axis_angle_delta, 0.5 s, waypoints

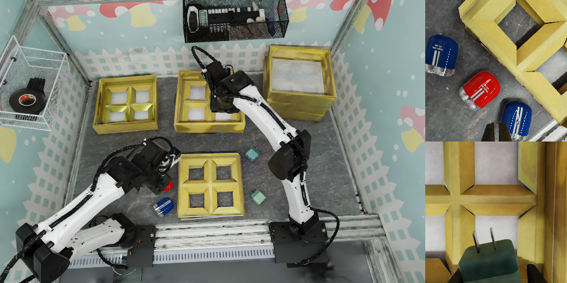R 417 -52 204, 39 0 -92, -5 -100 -2, 45. L 165 167 143, 24 -19 -95, -68 -73 -2, 2. Camera -121 2 979, 45 -1 -89, -2 -100 0

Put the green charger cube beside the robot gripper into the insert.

right position: 0.8 0.3 -3.1; rotation: -0.50 -0.84 0.21 1.2; gripper: 3.1
left position: -5.9 2.3 -3.3; rotation: 0.30 0.40 -0.87 10.8
